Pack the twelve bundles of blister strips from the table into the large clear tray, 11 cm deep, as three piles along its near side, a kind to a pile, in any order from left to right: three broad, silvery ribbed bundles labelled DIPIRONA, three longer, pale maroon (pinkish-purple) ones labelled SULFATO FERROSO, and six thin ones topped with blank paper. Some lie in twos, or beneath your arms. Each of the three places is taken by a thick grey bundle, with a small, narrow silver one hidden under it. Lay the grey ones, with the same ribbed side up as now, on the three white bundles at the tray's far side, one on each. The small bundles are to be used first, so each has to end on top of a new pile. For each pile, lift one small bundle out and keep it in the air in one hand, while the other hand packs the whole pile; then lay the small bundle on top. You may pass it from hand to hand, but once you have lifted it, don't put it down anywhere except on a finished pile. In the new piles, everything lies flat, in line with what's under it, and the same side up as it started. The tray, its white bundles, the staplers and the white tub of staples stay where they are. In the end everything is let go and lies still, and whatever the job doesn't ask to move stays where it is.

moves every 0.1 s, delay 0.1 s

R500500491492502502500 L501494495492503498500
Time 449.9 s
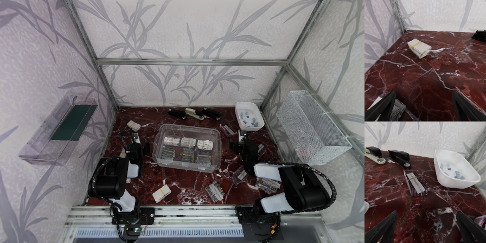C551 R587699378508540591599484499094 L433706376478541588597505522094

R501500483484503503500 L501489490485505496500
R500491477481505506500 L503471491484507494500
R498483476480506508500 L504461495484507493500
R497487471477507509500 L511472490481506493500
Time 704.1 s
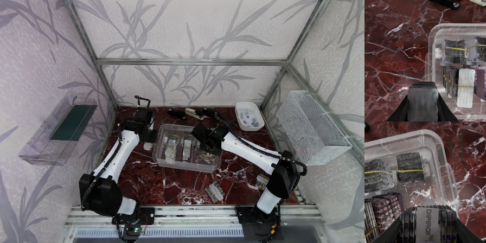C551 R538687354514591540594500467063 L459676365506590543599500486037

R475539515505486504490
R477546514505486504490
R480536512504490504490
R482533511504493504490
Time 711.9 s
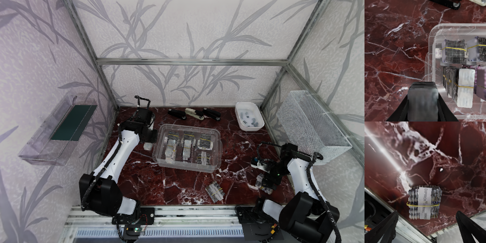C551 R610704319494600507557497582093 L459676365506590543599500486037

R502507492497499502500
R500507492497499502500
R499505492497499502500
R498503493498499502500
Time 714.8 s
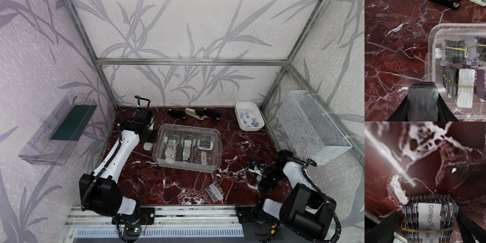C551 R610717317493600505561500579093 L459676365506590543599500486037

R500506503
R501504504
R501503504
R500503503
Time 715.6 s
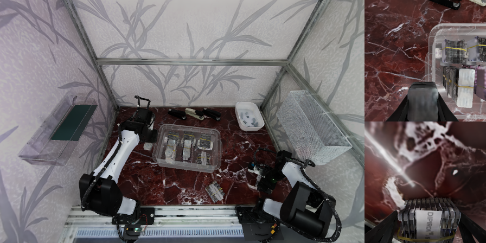C551 R610718318493600506561499579093 L459676365506590543599500486037

hold
hold
R500500500499500500460
R500500500499500500460
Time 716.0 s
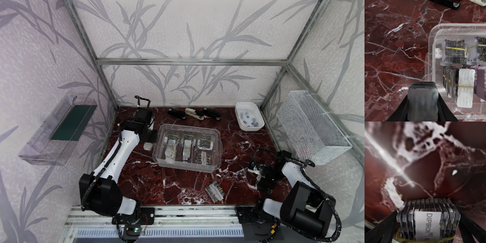C551 R611719318494600506561499579084 L459676365506590543599500486037

R500499500499500500460
R500499500499500500460
R500499500499500500460
R501499500499500500460
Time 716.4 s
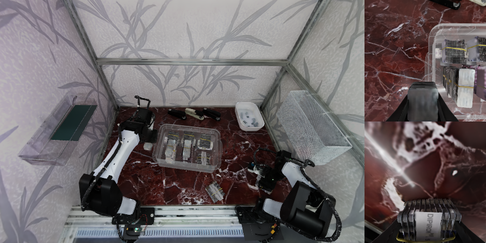C551 R610719318493600506562499579064 L459676365506590543599500486037

R499490498
R498482495497500501490
R500473498499500500490
R503467503502500499490
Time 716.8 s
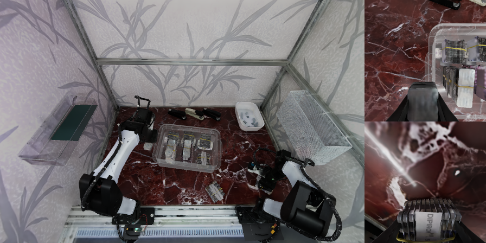C551 R610717318492600503561502579064 L459676365506590543599500486037

R502475502
R501485499
R499493496
R500495498
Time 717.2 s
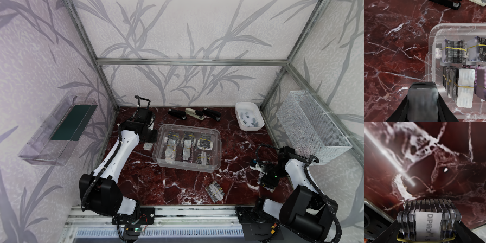C551 R610711319493600505561501579064 L459676365506590543599500486037

R501495500
R502495501
R502495501
R502496502
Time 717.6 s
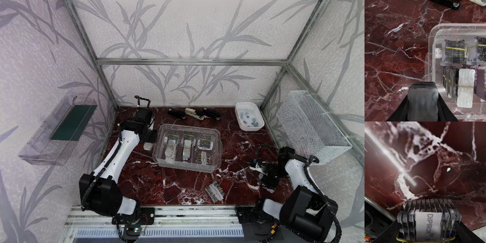C551 R610710318492600504561501579064 L459676365506590543599500486037

R501497502
hold
hold
hold
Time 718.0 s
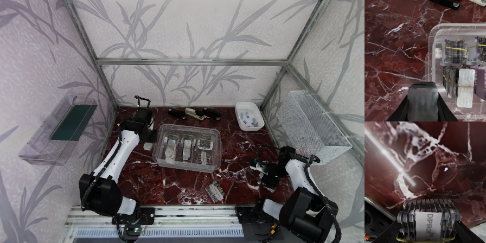C551 R610709318493600505561500579064 L459676365506590543599500486037

hold
R490488502498508500490
R479476505497516501490
R470471510497520500490
R467473511497524500490
R466479510496525500490
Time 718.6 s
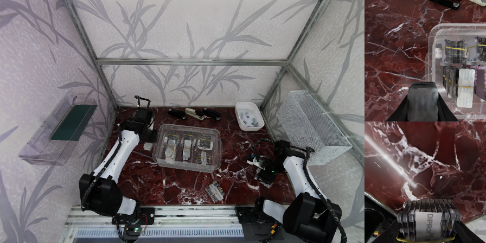C551 R603702323493600507567500575064 L459676365506590543599500486037

R478487505496522499490
R479488507496522499490
R477487510496521499490
R470483515498520499490
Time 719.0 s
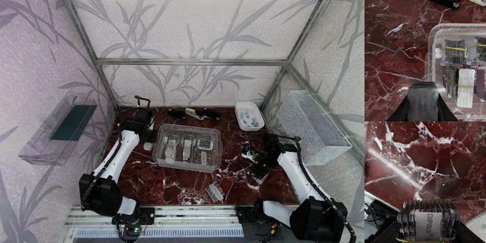C551 R594696326493600505577502563064 L459676365506590543599500486037

R478487513499518498490
R478489512499519498490
R476489512498520498490
R469486516499520498490
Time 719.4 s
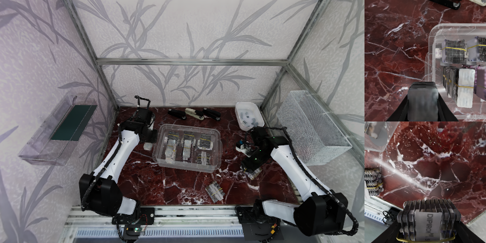C551 R584691330494600505585502553064 L459676365506590543599500486037

R476489514500517499490
R476491514500518499490
R474492514500518498490
R466490518500519498490
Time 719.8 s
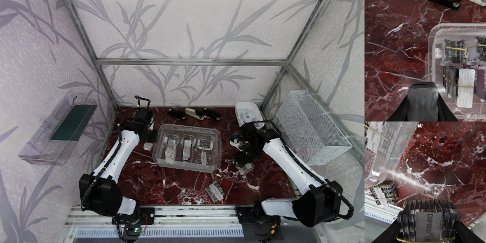C551 R574686334494600505591503542064 L459676365506590543599500486037

R473493515501516498490
R474495515501517498490
R472497515500518498490
R465495519501519498490
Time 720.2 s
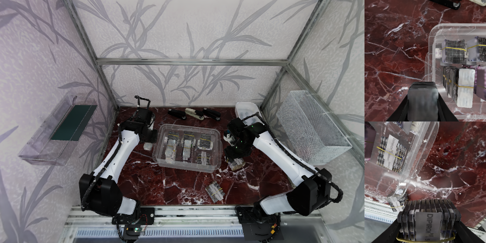C551 R564683338495600505595503531064 L459676365506590543599500486037

R472498515501515498490
R473500515501516498490
R471501515501517498490
R463501520502517498490
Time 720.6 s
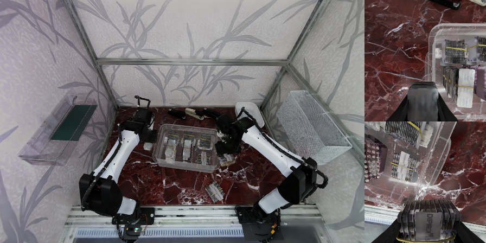C551 R553681343496600505598503519064 L459676365506590543599500486037

R469503516502514499490
R472509517502515499490
R473513519503516499490
R471515521504516499490
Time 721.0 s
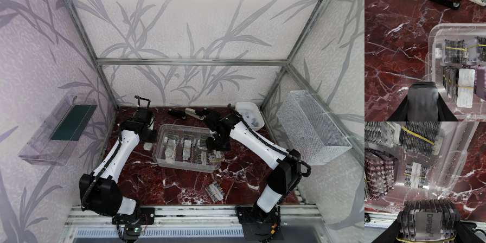C551 R542682347497600505600503507064 L459676365506590543599500486037

R473525521504515500490
R477533523506515501490
R482534523506514501490
R487540519506511500490
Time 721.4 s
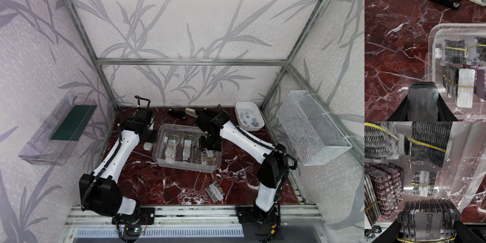C551 R534688351498600506600503495064 L459676365506590543599500486037

R491541515504508499490
R495539512504506499490
R495534512504505500490
R496526511505504500490
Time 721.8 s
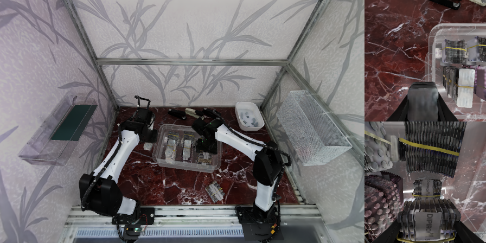C551 R532698353498600507599502488064 L459676365506590543599500486037

R498522509504503499490
R499520507503502498490
R501520505502502497490
R502521503501502497490
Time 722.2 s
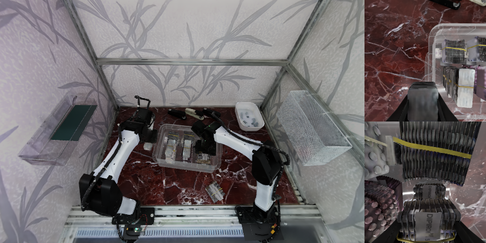C551 R532702354498600508599503487064 L459676365506590543599500486037

R503520502501501497490
R503520502501501497490
R503519502501501497490
R502517503502501497490
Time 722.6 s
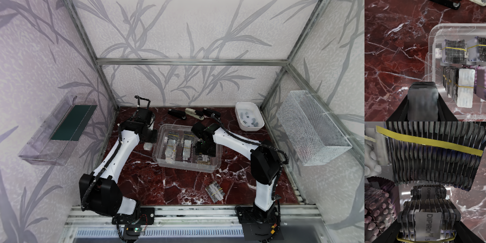C551 R532705353499600507599502486064 L459676365506590543599500486037

R502514503502501498490
R502512503502501498490
R502510503502501498490
R502510503502501498490
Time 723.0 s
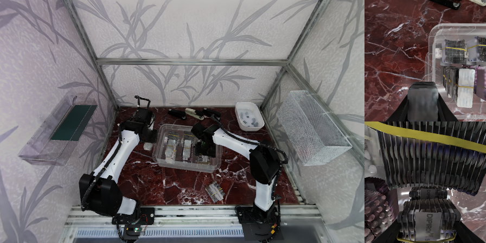C551 R532707353499600507599502486064 L459676365506590543599500486037

R502509503502501498490
R502508503
R501505502
R500503501
